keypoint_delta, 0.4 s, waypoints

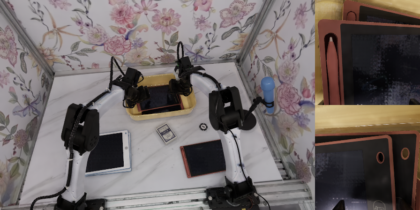R 66 809 615, -37 89 27, 93 35 11, 50. L -97 799 564, 28 88 39, 90 -38 21, 77. Camera 847, -2 84 55, 100 2 0

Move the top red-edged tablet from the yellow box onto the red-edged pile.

R486499497477483489480498497 L506471500517482505512497515
